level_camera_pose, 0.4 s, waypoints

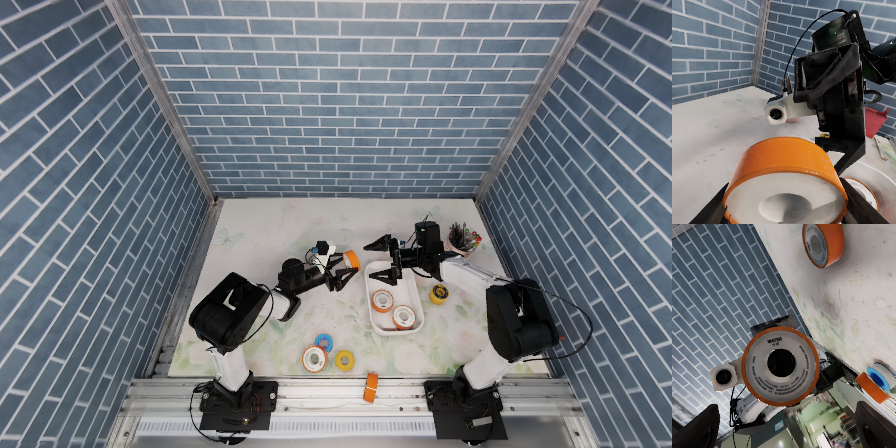R 110 729 442, -97 25 3, 21 86 -47, 92. L 44 741 445, 90 1 43, 42 -26 -87, 70. Camera 901, 1 78 63, 100 -1 0
R527682360403525503521586453092 L511685361590501543542474413070

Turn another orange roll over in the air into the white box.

R520683362404527502523585454093 L511686361590501543542473413030
